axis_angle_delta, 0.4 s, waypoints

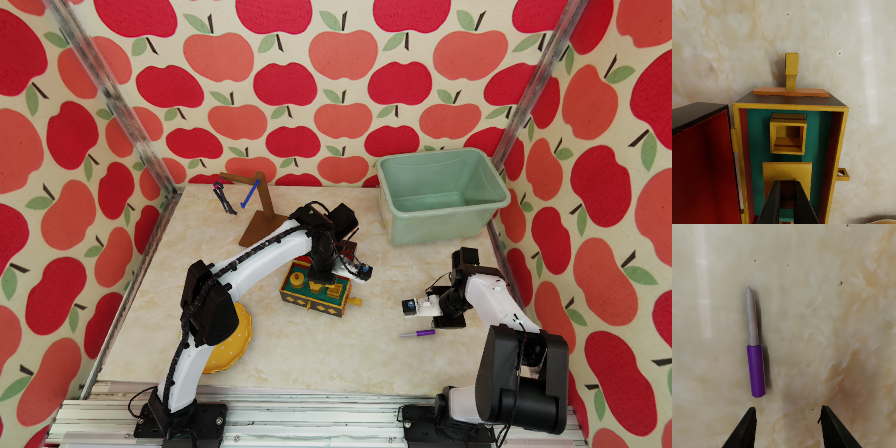R 237 -305 60, 7 20 -98, 99 7 9, 47. L 315 -33 123, 2 -12 -99, -97 26 -5, 10. Camera -87 -64 885, 61 2 -79, 1 -100 -1

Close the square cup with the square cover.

right position: -2.4 0.2 -1.1; rotation: 0.09 0.99 0.10 5.6; gripper: 4.7
left position: -0.3 -1.3 -0.4; rotation: -0.80 0.14 -0.58 2.0; gripper: 0.0
